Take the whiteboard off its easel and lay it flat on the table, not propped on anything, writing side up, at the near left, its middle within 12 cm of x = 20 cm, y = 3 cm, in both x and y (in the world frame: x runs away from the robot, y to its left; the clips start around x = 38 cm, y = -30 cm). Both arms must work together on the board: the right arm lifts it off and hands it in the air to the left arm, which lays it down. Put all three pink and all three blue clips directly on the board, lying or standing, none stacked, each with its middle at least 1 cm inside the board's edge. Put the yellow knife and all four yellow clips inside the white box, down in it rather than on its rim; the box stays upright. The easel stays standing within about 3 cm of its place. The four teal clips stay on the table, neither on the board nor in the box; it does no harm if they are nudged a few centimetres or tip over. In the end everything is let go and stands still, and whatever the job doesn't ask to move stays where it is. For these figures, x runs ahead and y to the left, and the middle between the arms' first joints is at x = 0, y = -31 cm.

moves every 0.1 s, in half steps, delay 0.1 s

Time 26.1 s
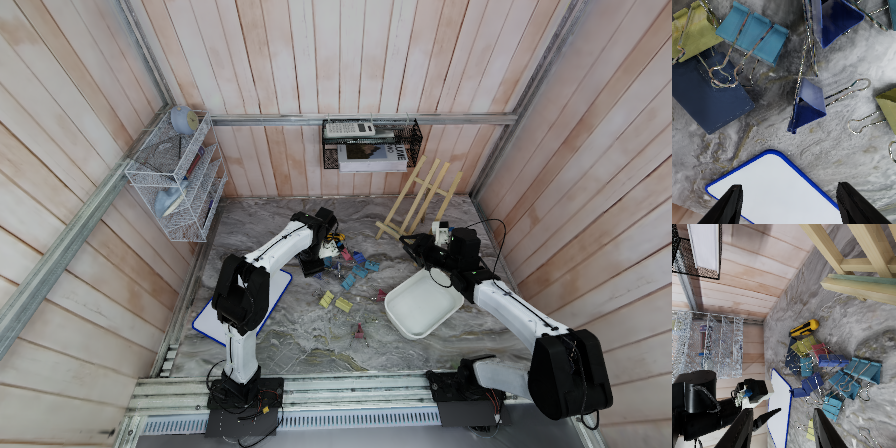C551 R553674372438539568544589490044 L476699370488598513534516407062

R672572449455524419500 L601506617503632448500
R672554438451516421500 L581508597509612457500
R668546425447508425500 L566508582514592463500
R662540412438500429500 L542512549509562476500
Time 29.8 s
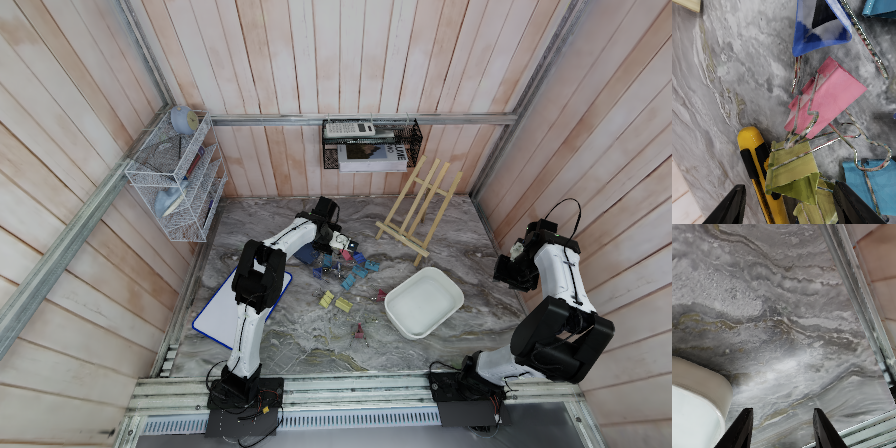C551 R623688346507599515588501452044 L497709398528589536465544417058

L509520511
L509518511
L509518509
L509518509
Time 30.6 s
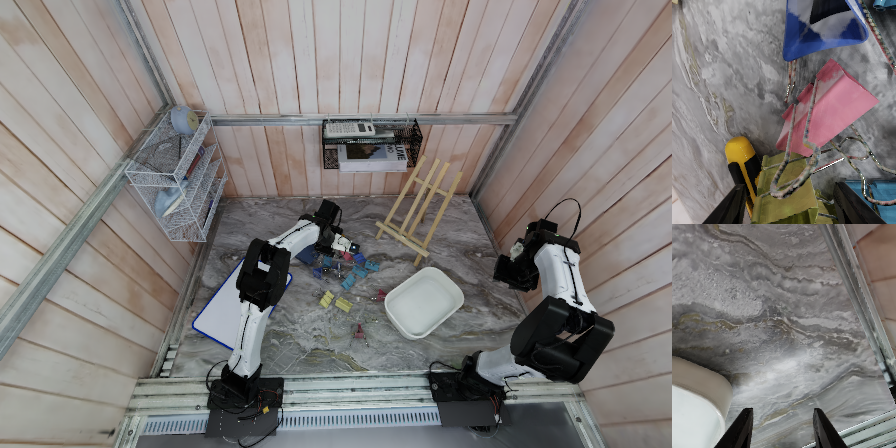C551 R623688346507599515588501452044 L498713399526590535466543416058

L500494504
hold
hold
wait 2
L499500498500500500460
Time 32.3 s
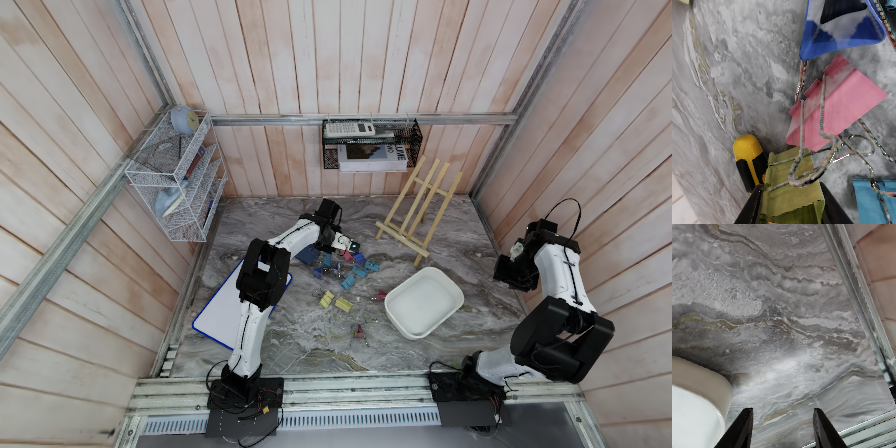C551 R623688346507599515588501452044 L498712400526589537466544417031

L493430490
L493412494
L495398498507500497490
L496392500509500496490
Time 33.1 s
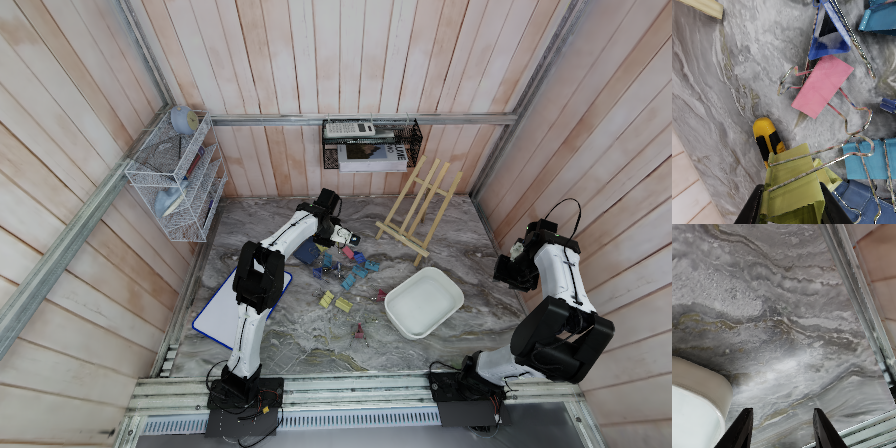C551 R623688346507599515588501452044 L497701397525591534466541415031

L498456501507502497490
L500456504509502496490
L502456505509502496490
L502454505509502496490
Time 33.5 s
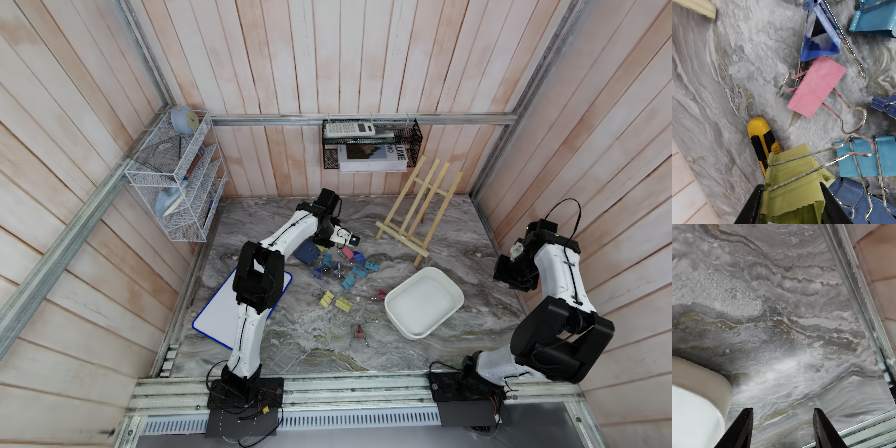C551 R623688346507599515588501452044 L496701396524591533466540415031

L502458505509502496490
L502468505507502497490
L501486502
hold
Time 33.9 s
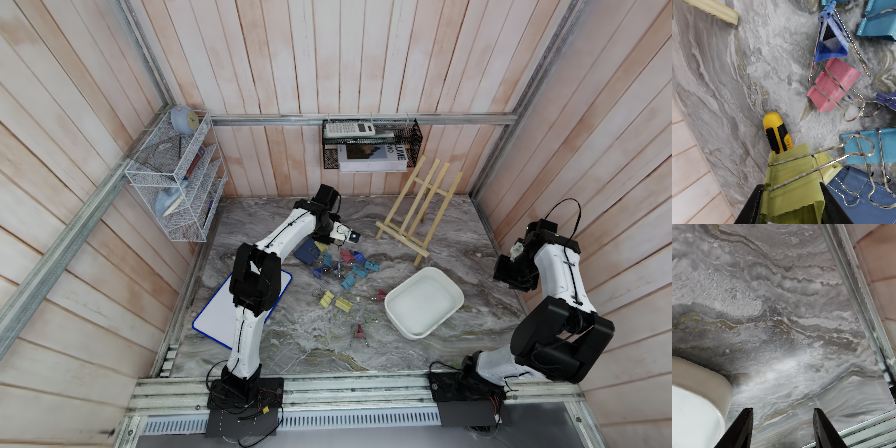C551 R623688346507599515588501452044 L497695397526589536466544417031

L502508499
L502508499
L502508499
L502508499
L502508499
L502508499
L500508500
L500508500
L500508500
L499494494496500500490
L497478488492500501490
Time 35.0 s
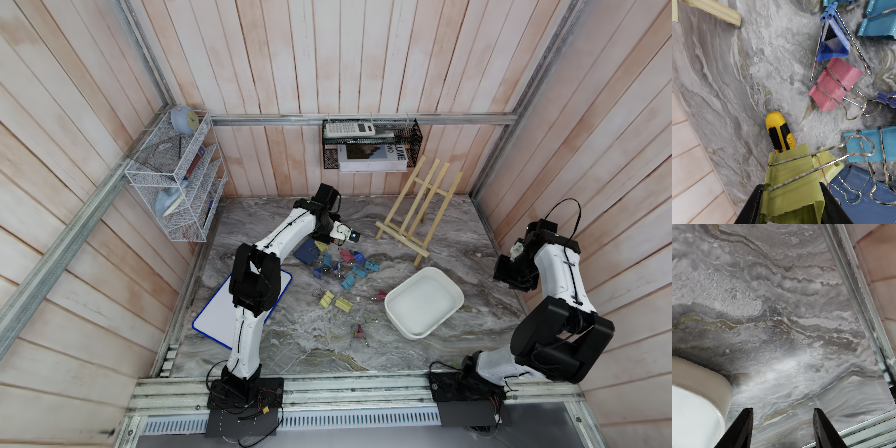C551 R623688346507599515588501452044 L497694397526589537466544417031

L509454485496504500490
L521438484500510500490
L557462457502524499490
L590484433502536499490
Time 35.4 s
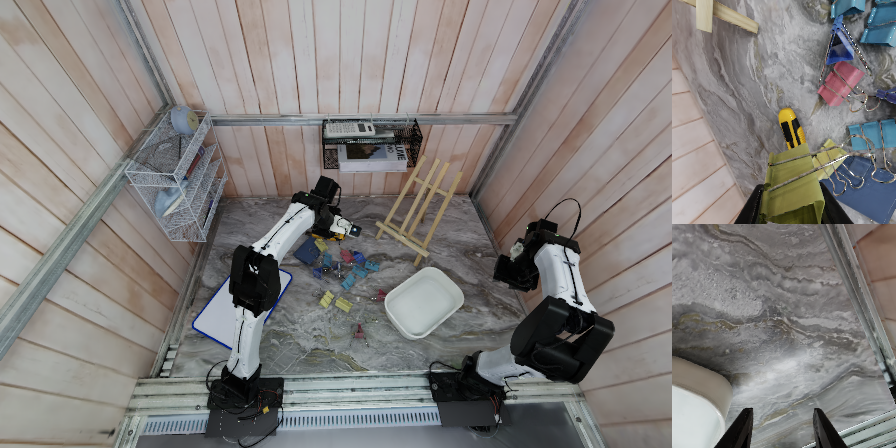C551 R623688346507599515588501452044 L498686397528588538465546419031

L625508398500550500490
L640510378502558499490
L639504374503560497490
L636492378506558495490
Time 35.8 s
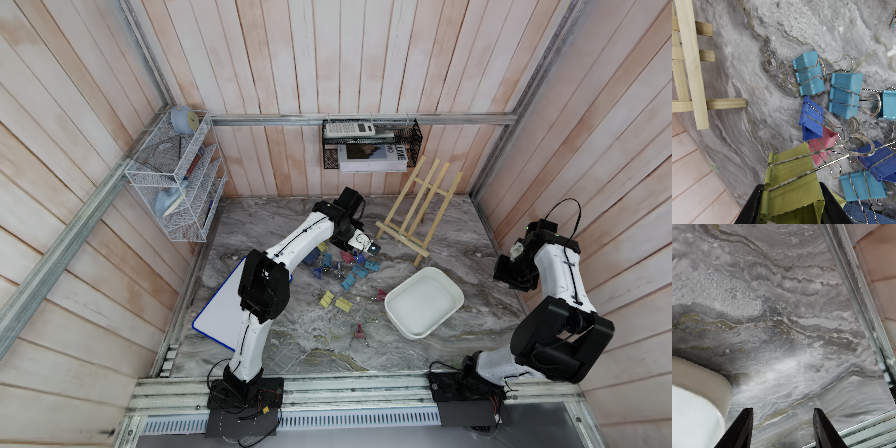C551 R623688346507599515588501452044 L518689382535589528444544429031

L630488380507558492490
L627492377507558492490
L625498374506558493490
L624504372504558494490
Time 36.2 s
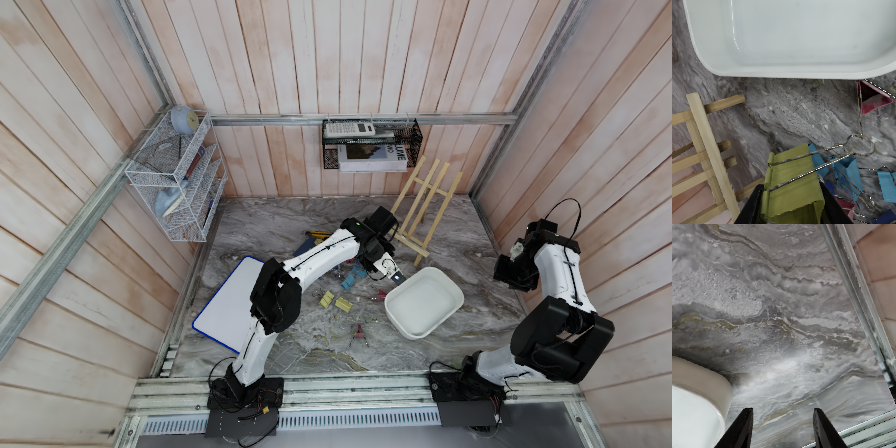C551 R623688346507599515588501452044 L540688361545588517426547452031

L624510376504556494490
L620520378503556497490
L598548397501546502490
L580566416500538504490
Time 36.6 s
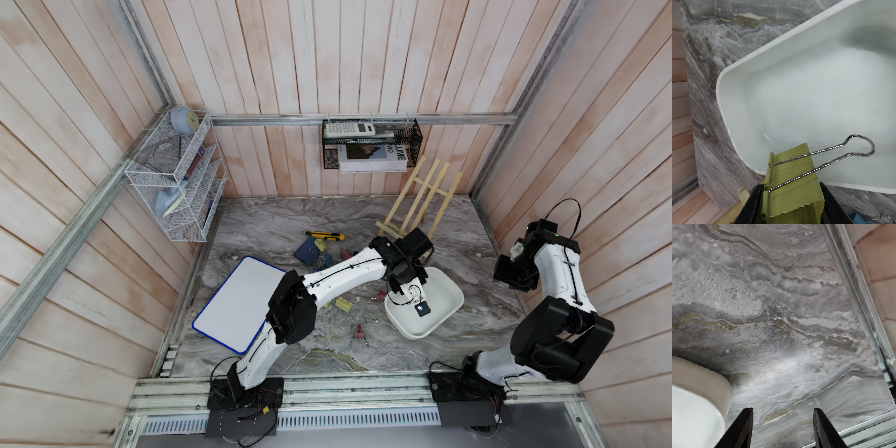C551 R623688346507599515588501452044 L561688340552585505418552478031

L545598449496522511490
L528618474494512511490
L512610492496506511490
L502602499495502509490
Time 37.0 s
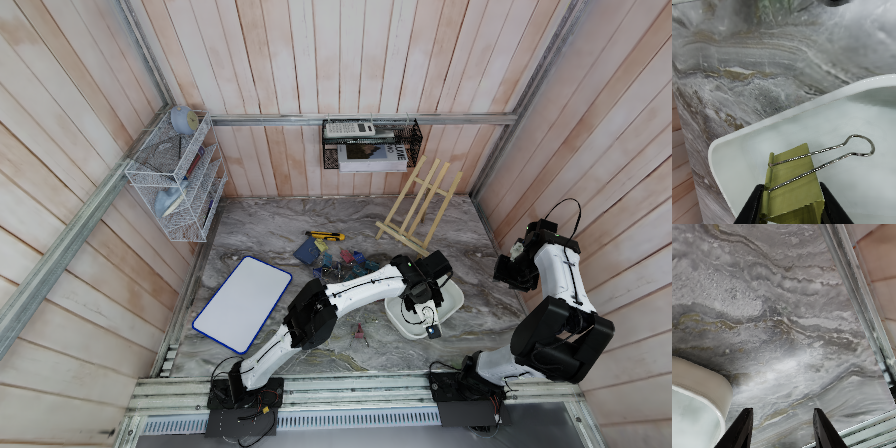C551 R623688346507599515588501452044 L570700330549587498413548488031

L495578498497502508490
L494560496496500506490
L497540497
L495534498
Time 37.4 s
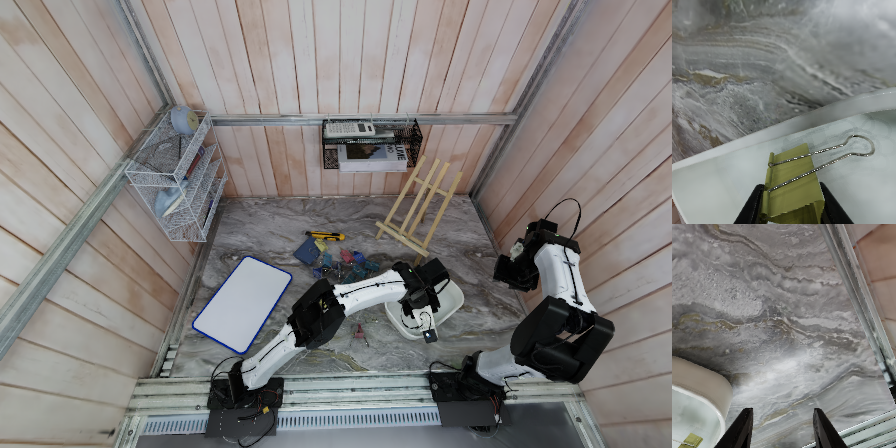C551 R623688346507599515588501452044 L570708330547588496412546489031

L494532496
L492534497496500506490
L491534495496500506490
L491532495496500506490
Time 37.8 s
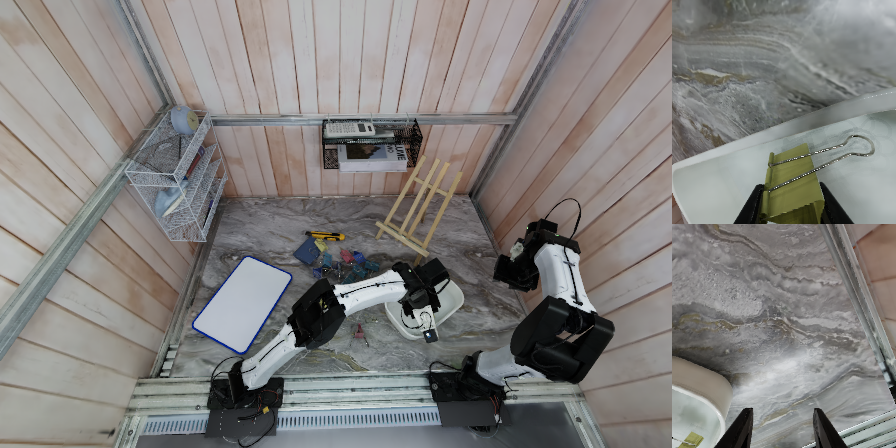C551 R623688346507599515588501452044 L571708330547588497412547489031

L491530495496500506490
L494520496
L497508499
L497508499
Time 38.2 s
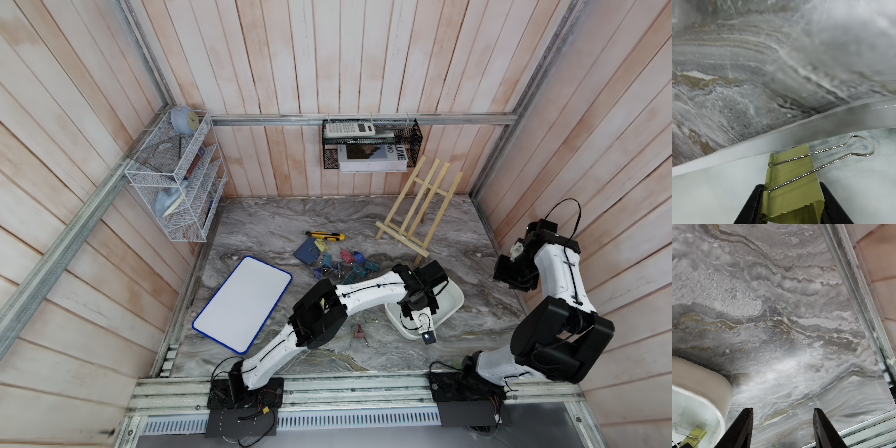C551 R623688346507599515588501452044 L570712330546589496411545488031

L497508499
L497508499
L497508499
L497508499
L497508499
L497506499
L497506499
L497506499
L497506499499500503514
L497506499499500503513
L497506499499500503511
L500492500
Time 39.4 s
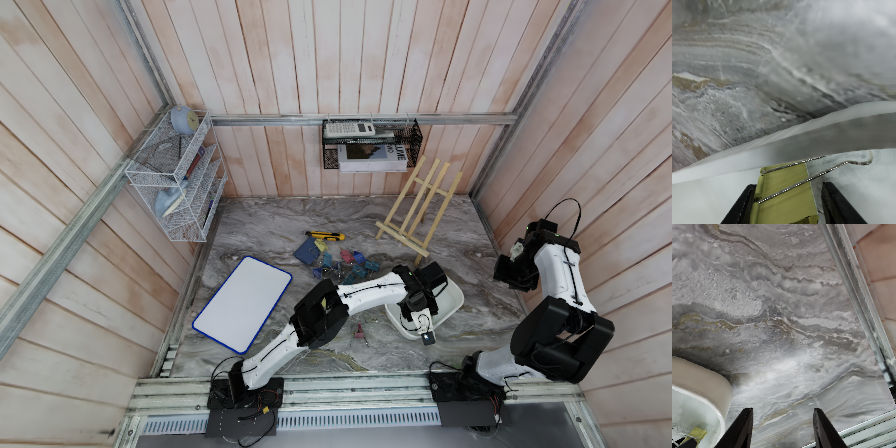C551 R623688346507599515588501452044 L570714330545589495411544488042

L503474501
L506470504504500494500
R489496500504496500516 L494448501
R479490503508492499516 L482428499501500497500
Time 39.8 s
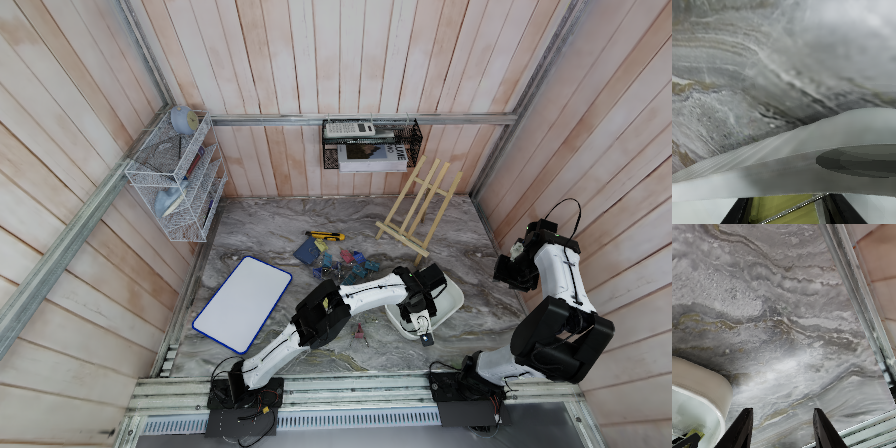C551 R623688346507599515588501452044 L569716329543590494410542488042

R437490502513476501509 L462376504502496495500
R395490501520464504500 L450332511503492492500
R350496508521446508500 L429324532500468489500
R330502517523436512500 L412338548497448488500
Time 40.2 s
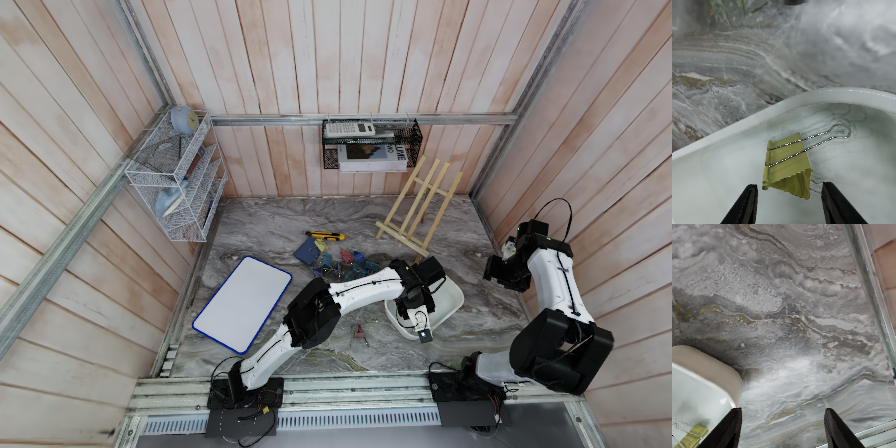C551 R615687347505598521592503462060 L563703329542590495410541485042

R322508534525432513500 L376396560489418494500
R322510543525430513500 L348452566479398503500
R321504556528430514500 L328488566475386507500
R324498566531428515500 L329492568476380504500
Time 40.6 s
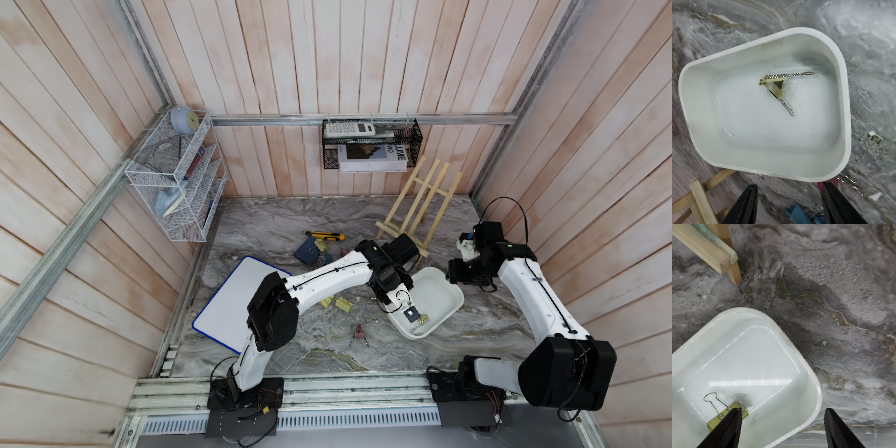C551 R586688351490595530600510501060 L542688337543590504422539451042

R324502577531426515500 L328486562478378501500
R326502585531424515500 L328480557482376499500
R328494599533422516500 L325482550483376497500
R330482609537420519500 L322486543484376498500
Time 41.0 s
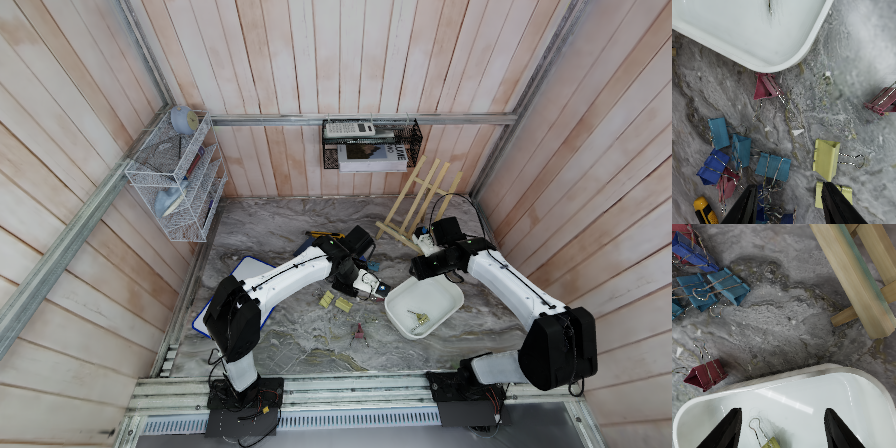C551 R560692361473591532591514539060 L512689345532594513463526411042

R336482613538418520500 L317490532482376499500
R341486611536416521500 L316492524482376499500
R353490608531420521500 L314494516481376497500
R363492605529422520500 L313496508481376497500
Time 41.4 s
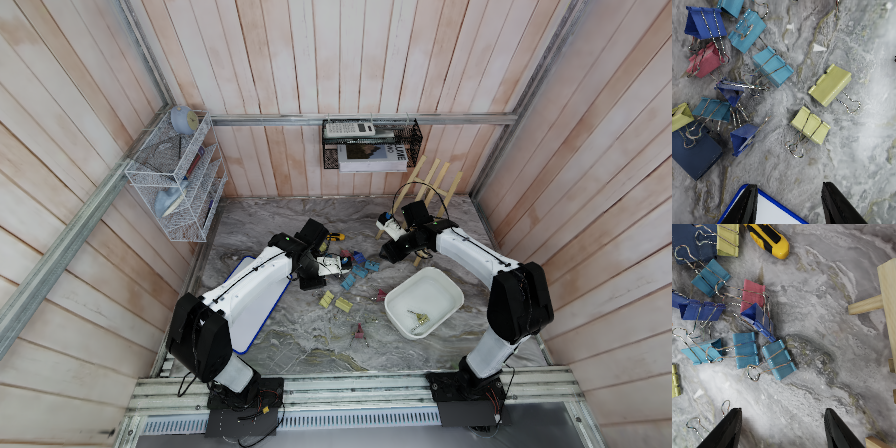C551 R540692377457585530573513568060 L486689350523595520515516403042

R379492596524428520500 L316498501484376498500
R394494585522434519500 L318498496484376498500
R414496567518444516500 L320498489484376498500
R426498555515454513500 L319498487486374498500
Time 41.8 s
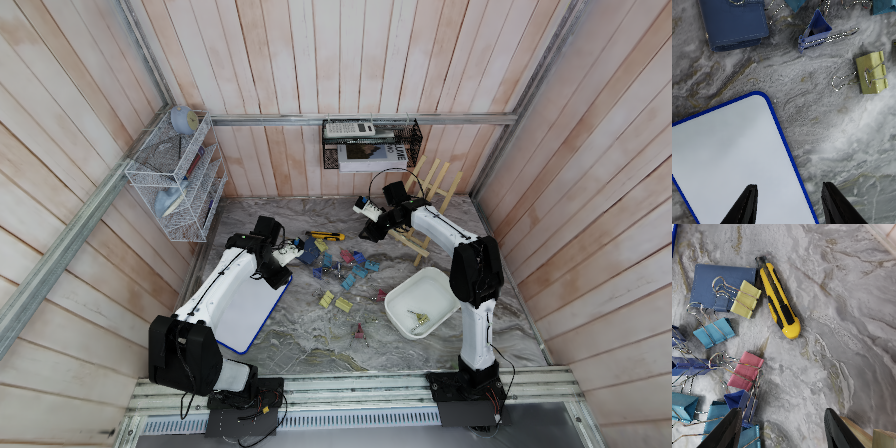C551 R520692401440576525544506590060 L452689351511597521577505436042

R435532536509468511500 L324498480488376499500
R438564523506478508500 L329494476490378498500
R448578497498484505500 L355492480494394501500
R454570490495486504500 L375490486495410502500
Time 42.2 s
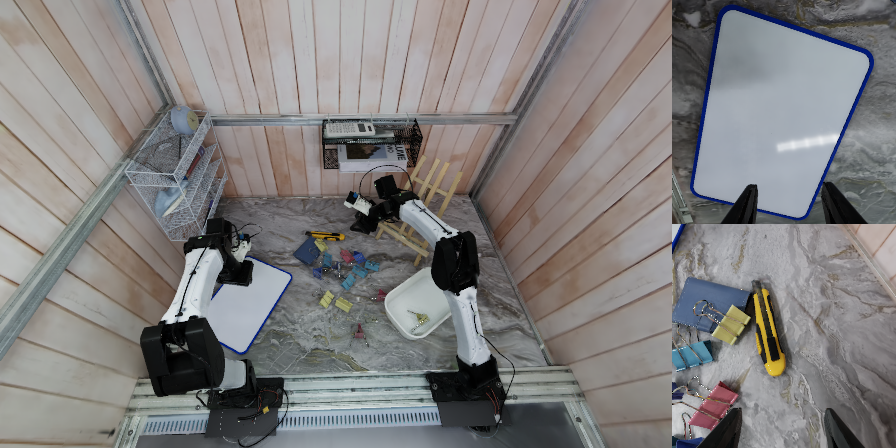C551 R513697410434572521532501595060 L423690347502599517600499496042

R464536488498488505500 L418488498497442503500
R474514490501492506500 L444488503500464504500
R479504492502492505500 L469488503501480506500
R478504490501492506500 L478490505501488506500
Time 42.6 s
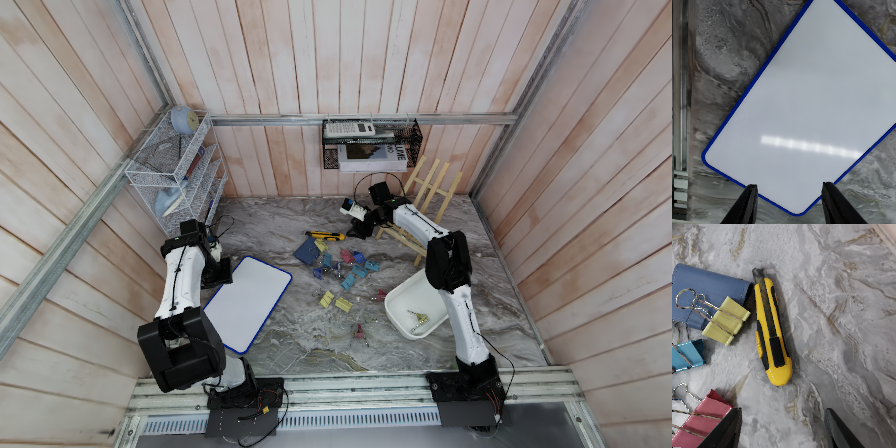C551 R510704410434573519530502595060 L411690346499599514597498525042

R481506487500492504500 L483490506501492506500
R481506487498492505500 L483490506501494508500
R483506488497494503500 L484490507501494508500
R488508488 L482488508501494508500
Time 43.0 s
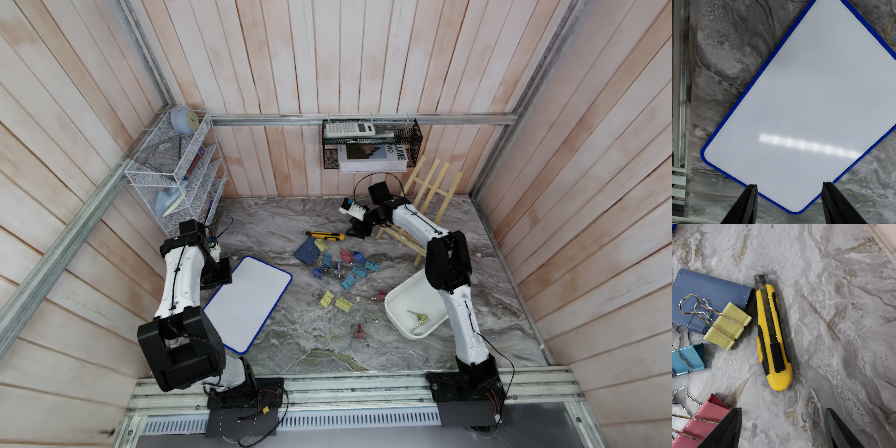C551 R509703410433572519529502596060 L411690345499599513596497527042

R495510494 L485490507502496505500
R498510496 L490494502
R502510499 L493500499
R504508498
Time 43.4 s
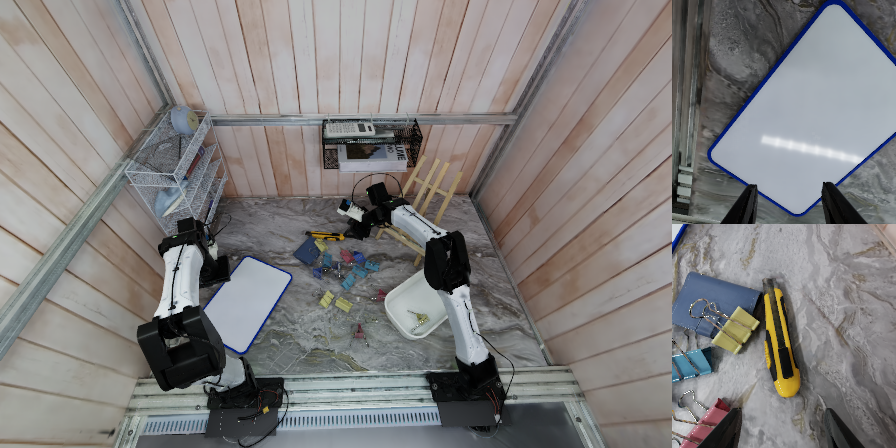C551 R507704409432571517527503596060 L410688346496599514596499529042

R503502501
R503500501
R501496502
R501496502
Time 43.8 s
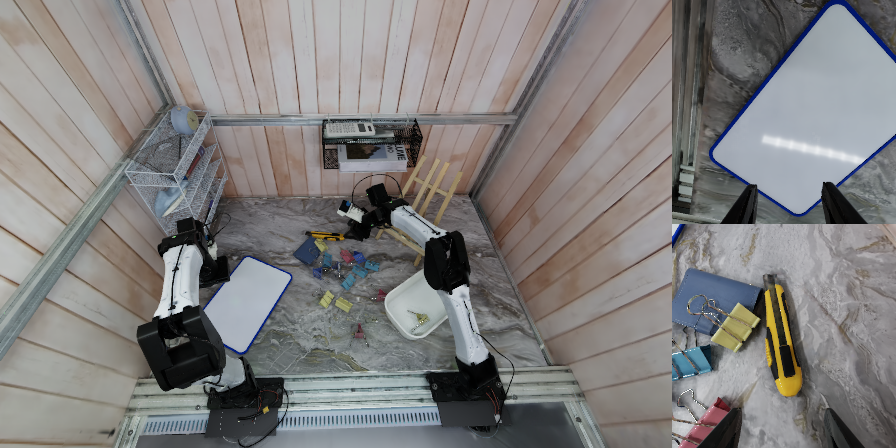C551 R507705408432571516527504596060 L409688346496599514596500530042

R501496502
R501496502
R501496502
hold
R501496502
hold
R494508505502494499505
R485520507502488499505
R465540514502490499500
R448558512500494500500
R443562504
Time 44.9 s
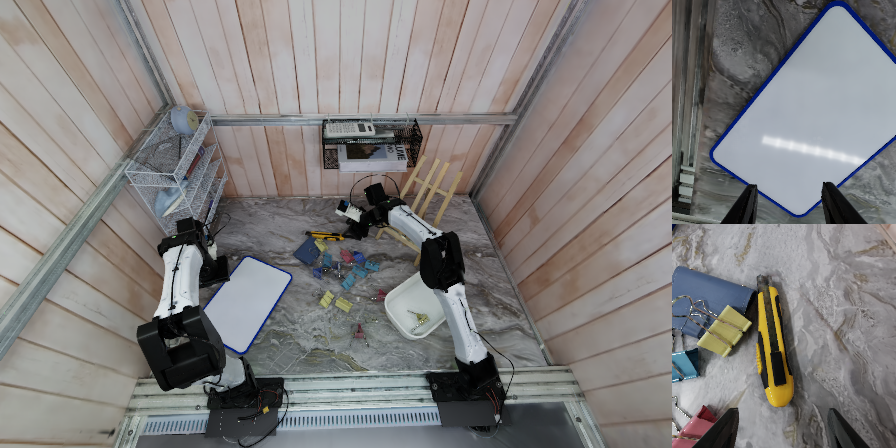C551 R505708411432571516524502597064 L409688346496599514595500530042

R444552501498496501500
R457530506
R471514513
R486502513
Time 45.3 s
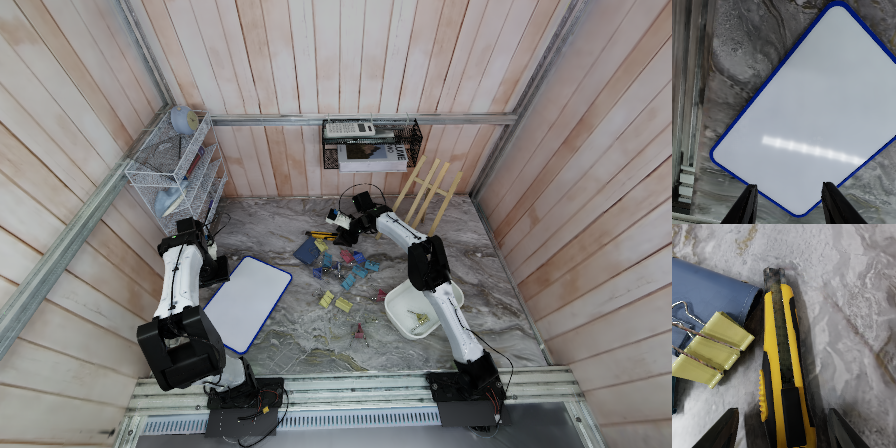C551 R497718410431572512520504598064 L409688346496599514595500530042

R492500510
R493498510
R494500507
R496500506
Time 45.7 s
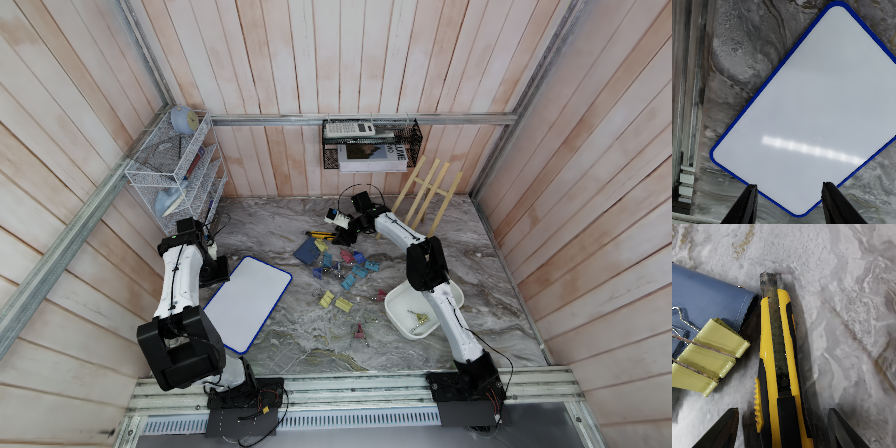C551 R496718411431571512521503598064 L409688346496599514595500530042

R497502503
R497502503
R496502502
hold
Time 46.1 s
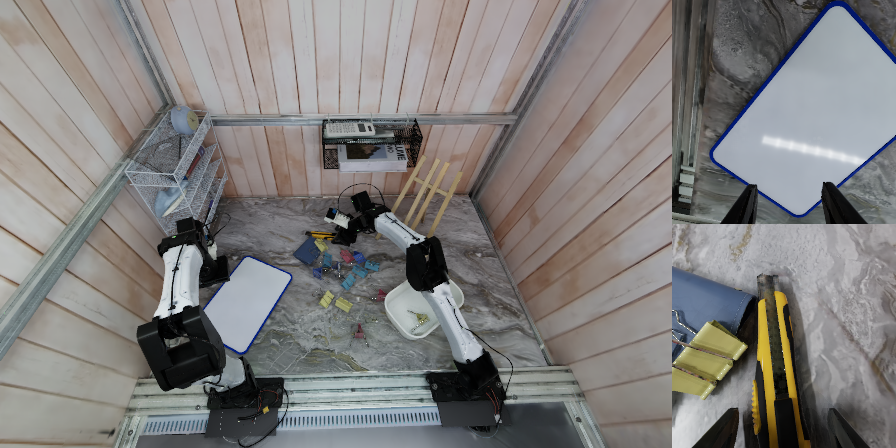C551 R496718411431571513522503598064 L409688346496599514595500530042

hold
hold
hold
hold
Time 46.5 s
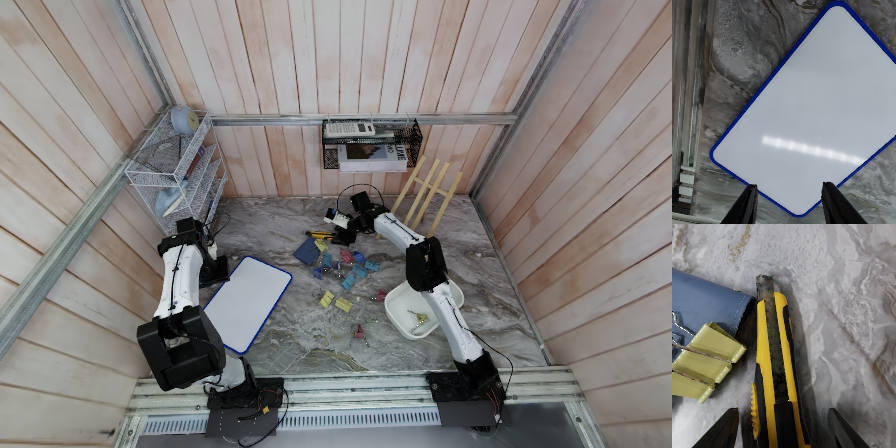C551 R495718412431571514522503597064 L409688346496599514596500530042

hold
R502500499500500500460
R502500499500500500460
R500500500500500500460
R502500499500498500464
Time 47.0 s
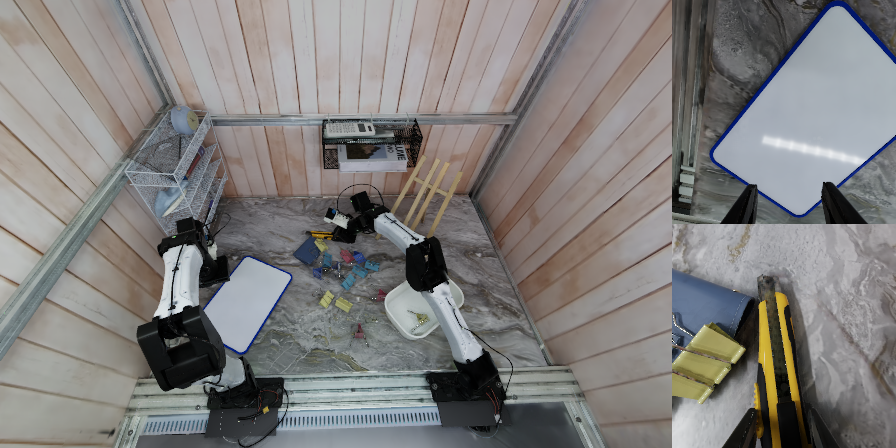C551 R495718412431571514522502597037 L409688346496599514596500530042

R502500499500498500464
R502500499500500500464
hold
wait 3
R504470500503500503490 L505500506501502502539
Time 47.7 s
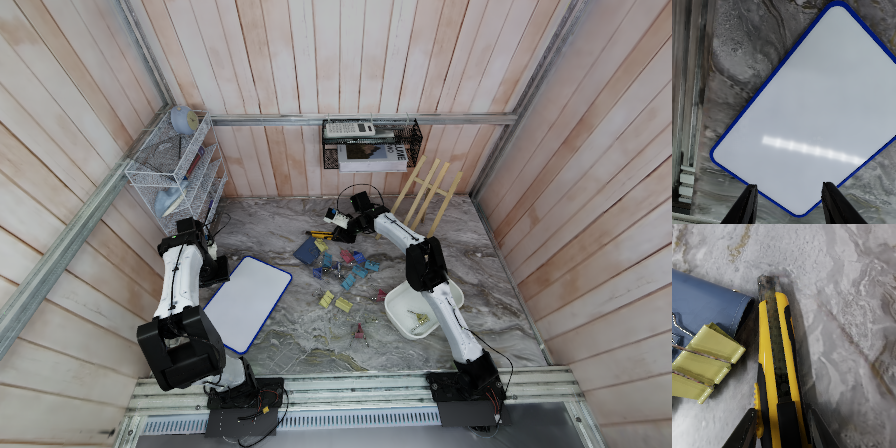C551 R495718412431571514522502597037 L409688346496599514596500530042

R507438501507500506490 L510502513501504502539
R523404496507506506490 L538506540503516503521
R535370491505512506490 L560510565504526505500
R552366479489534496490 L595518593504540505500
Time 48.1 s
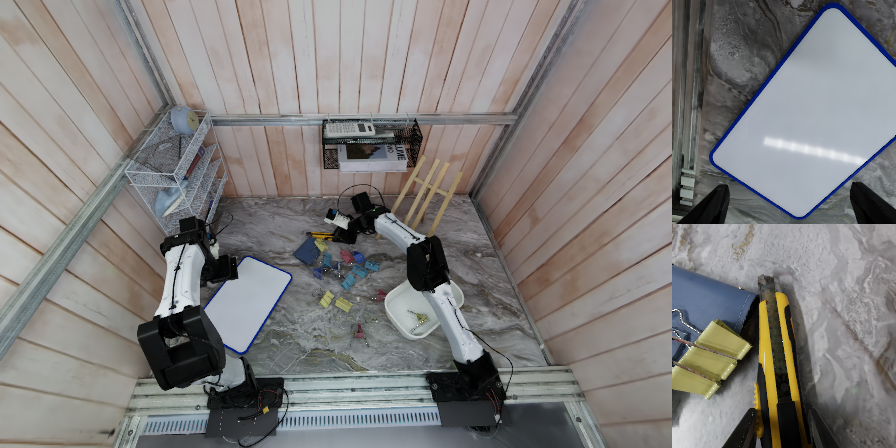C551 R496717410432572513522504597037 L411689348495599515597501525081

R565372475474556490490 L610516613507546506500
R585390455457582478490 L620512621511548506500
R600416435445600470490 L627512621511550506500
R616430413445614466490 L629514615511550506500
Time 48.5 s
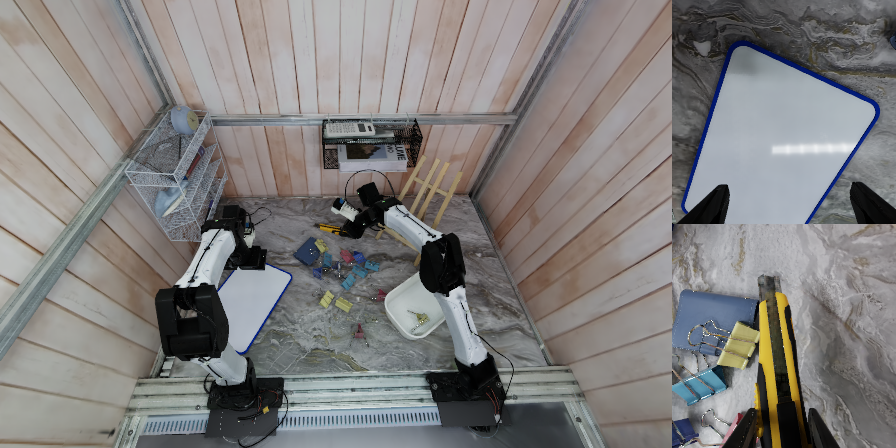C551 R505702405441578520547513587037 L431694363498599515600502497081

R623430399452622462490 L632516609510552507500
R628428381466626463490 L636516603509552505500
R629422378479628463490 L640518597509552505500
R639426374495630465490 L639518589509552505500
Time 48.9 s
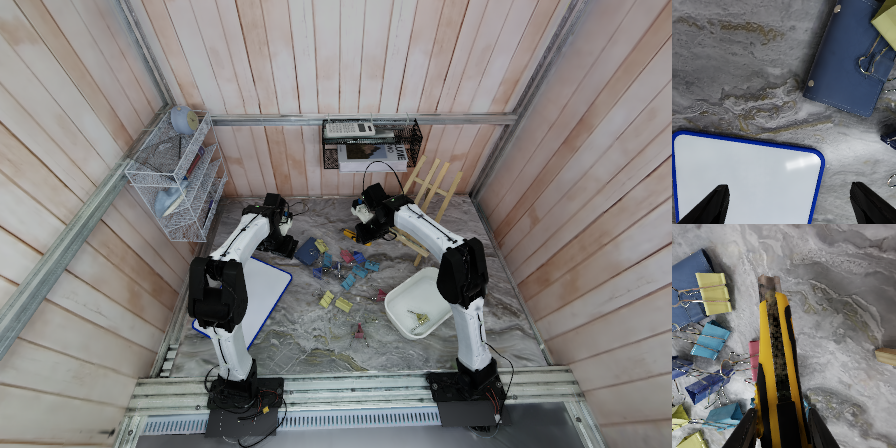C551 R522694389471593523588516545037 L453698380501598518595505469081

R644428376508630464490 L639520580506550504500
R649434374522626466490 L620516567506542504500
R650434375535624467490 L602516551503536503500
R643438379548616470490 L564510526501524502500
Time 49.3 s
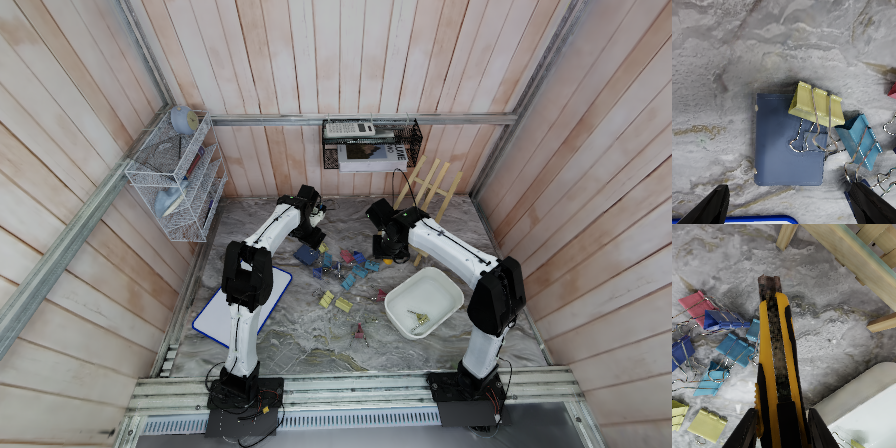C551 R540687367504595530599499489037 L474701394505597522585508447081

R635438385558608474490 L540506515501514502500
R609466405562590481490 L520504504498506501500
R588492423563576485490 L512502503
R562546452552554490490 L513504501
